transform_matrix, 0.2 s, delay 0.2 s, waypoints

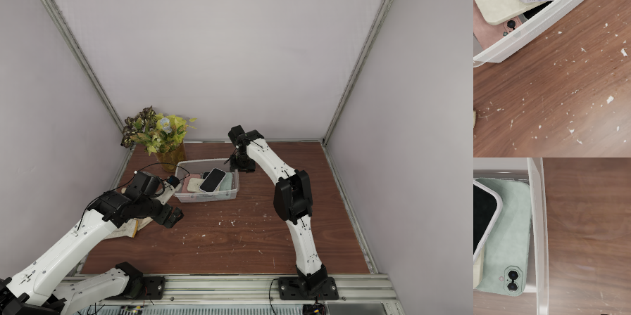R 430 -74 140, 21 12 -97, 5 -99 -11, 51. L 216 179 196, 40 -27 -88, -57 -82 -1, 95. Camera -132 -70 871, 66 1 -75, 0 -100 -2
right matrix: 0.976 0.054 0.211 0.430 0.030 -0.993 0.116 -0.074 0.216 -0.106 -0.971 0.140; gripper: 0.051
left matrix: 0.719 -0.568 0.400 0.216 -0.501 -0.823 -0.267 0.179 0.481 -0.008 -0.876 0.196; gripper: 0.095

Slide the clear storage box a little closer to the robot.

right matrix: 0.975 0.061 0.215 0.440 0.035 -0.992 0.123 -0.064 0.221 -0.113 -0.969 0.130; gripper: 0.050
left matrix: 0.715 -0.568 0.407 0.216 -0.498 -0.823 -0.274 0.179 0.490 -0.006 -0.872 0.198
